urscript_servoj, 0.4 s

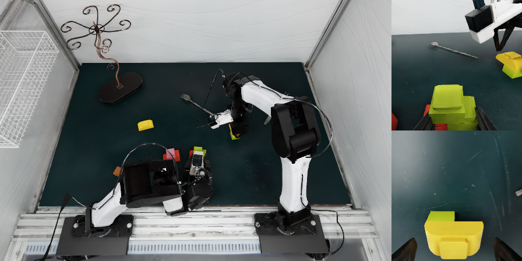R joints 20 120 90 -61 1 -79, 369 -171 47, -1 -1 -100, 99 17 -1, 83. L joints -76 130 40 69 -68 -19, 241 -22 41, 98 -11 -13, -12 -99 -1, 46. Camera -115 -15 861, 50 1 -87, -1 -100 -1
servoj([0.3535, 2.1017, 1.5709, -1.0606, 0.0091, -1.3840]) # right
rq_move(29) # right
servoj([-1.3272, 2.2668, 0.6964, 1.2115, -1.1927, -0.3260]) # left
rq_move(129) # left

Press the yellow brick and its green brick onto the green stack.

servoj([0.3490, 2.1092, 1.5343, -1.0135, 0.0039, -1.3784]) # right
rq_move(25) # right
rq_move(141) # left
